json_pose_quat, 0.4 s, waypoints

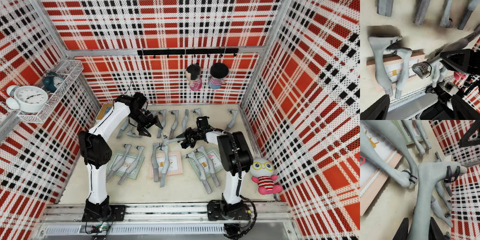R 372 -67 95, 12 89 -45, 57 31 76, 28. L 368 63 184, -13 -55 -82, 24 -82 52, 79. Camera -128 -83 876, 64 1 -77, -1 -100 -2
{"right": {"position": [0.372, -0.067, 0.095], "rotation": [0.108, -0.283, -0.803, -0.513], "gripper": 0.028}, "left": {"position": [0.368, 0.063, 0.184], "rotation": [0.281, 0.950, 0.095, -0.098], "gripper": 0.079}}

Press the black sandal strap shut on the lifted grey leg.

{"right": {"position": [0.370, -0.066, 0.099], "rotation": [0.111, -0.273, -0.802, -0.520], "gripper": 0.007}, "left": {"position": [0.369, 0.059, 0.180], "rotation": [0.291, 0.948, 0.085, -0.099], "gripper": 0.080}}
